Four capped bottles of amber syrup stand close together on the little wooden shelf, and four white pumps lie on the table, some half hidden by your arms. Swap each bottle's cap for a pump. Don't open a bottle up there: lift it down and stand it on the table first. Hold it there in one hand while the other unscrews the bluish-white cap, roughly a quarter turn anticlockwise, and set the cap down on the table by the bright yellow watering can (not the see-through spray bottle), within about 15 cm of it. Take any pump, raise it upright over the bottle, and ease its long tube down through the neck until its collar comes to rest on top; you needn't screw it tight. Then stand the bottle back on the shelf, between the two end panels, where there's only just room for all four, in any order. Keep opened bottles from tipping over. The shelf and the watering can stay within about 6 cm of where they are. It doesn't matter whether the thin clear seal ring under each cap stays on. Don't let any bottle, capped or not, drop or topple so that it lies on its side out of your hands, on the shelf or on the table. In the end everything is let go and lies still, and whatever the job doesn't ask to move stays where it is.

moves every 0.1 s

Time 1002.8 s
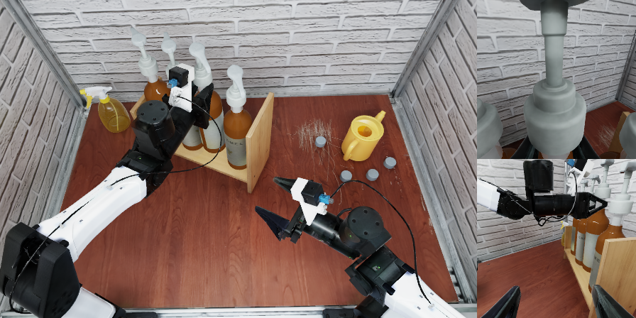C559 R518651317415498553553501585071 L485638382541501591591500459030

L501509500507500497490
L501513500505500498490
L501512499504500498490
L500510498505500498490
L500510498505500498490
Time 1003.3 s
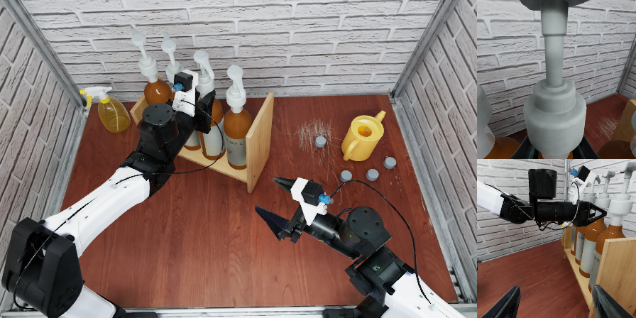C559 R518651317415498553553501585071 L485644382541506591591500459030

L501514498503500499490
L501517498
L501520498502500500490
L501523499501500500490
L501526499500501501490
L501529499
L501529499499501501490
L501529499
L501529499
L501529499
L501529499
L501528499
L501527500
L501527501497500503490
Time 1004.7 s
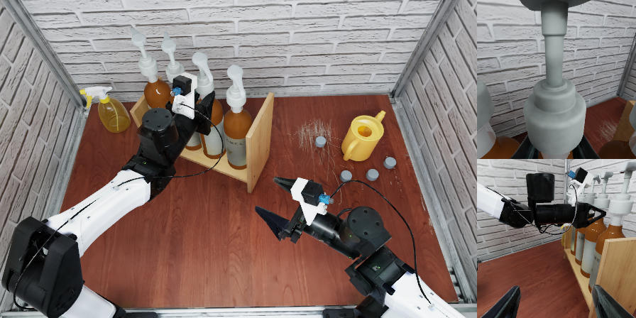C559 R518651317415498553553501585071 L485644382541501591591500459030

L501526501495500503490
L502526502495500504490
L502526502494500504490
L502525502494500504490
L501525502493500504490
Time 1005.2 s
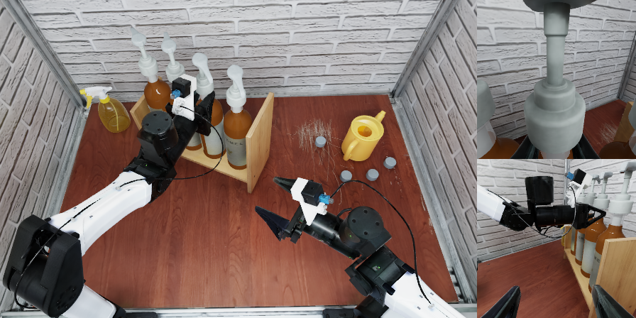C559 R518651317415498553553501585071 L485644382540499591591500460030

L501525502493500504490
L501524501492500504490
L501524501492500504490
L501524501492500504490
L501524501492500504490
L501523501493500504490
L501523501493500504490
L501523501493500504490
L501510500496500503490
L500498500499500501490
L500499500499500501531
L501499500499500501531
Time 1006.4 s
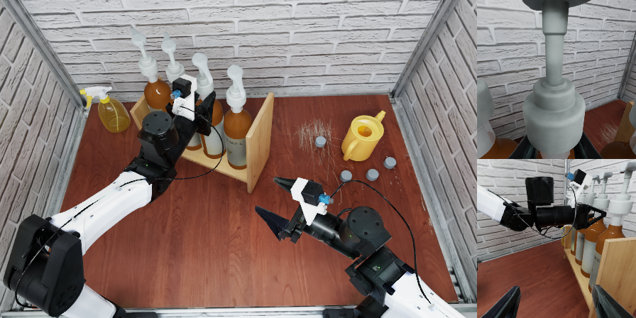C559 R518651317415498553553501585071 L485646382540500591591501460046

L500499500499500501527
L500490498
L498482497503500497500
L498481497503500496500
L495480490504500496500
L492481484504500496500
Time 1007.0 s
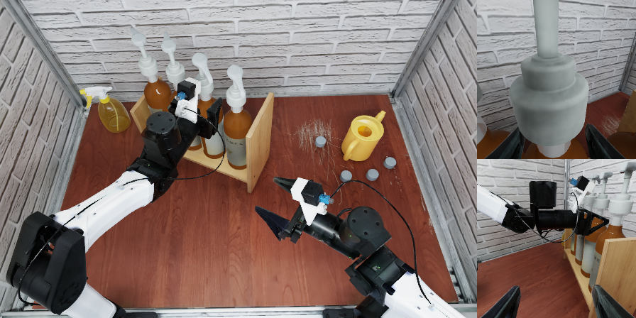C559 R518651317415498553553501585071 L485649382541504591591503459060

L486481471503500496500
L482482462503500496500
L481481460504500496500
L482484463503500496500
L484488469502500497500
